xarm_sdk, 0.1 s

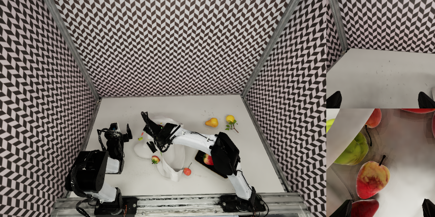R 298 100 83, 32 17 -93, 59 -81 6, 83. L 373 321 142, 99 12 -10, 12 -99 1, 92. Camera -108 65 889, 63 0 -77, -2 -100 -2
right.set_servo_cartesian([298.4, 99.8, 82.6, 176.4, -21.0, 37.2])
right.set_gripper_position(768)
left.set_servo_cartesian([373.2, 320.5, 141.7, 176.7, -84.2, 10.4])
left.set_gripper_position(850)

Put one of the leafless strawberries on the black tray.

right.set_servo_cartesian([300.7, 107.8, 72.0, 176.3, -21.6, 37.2])
right.set_gripper_position(776)
left.set_servo_cartesian([373.2, 320.6, 141.9, 176.6, -84.2, 10.4])
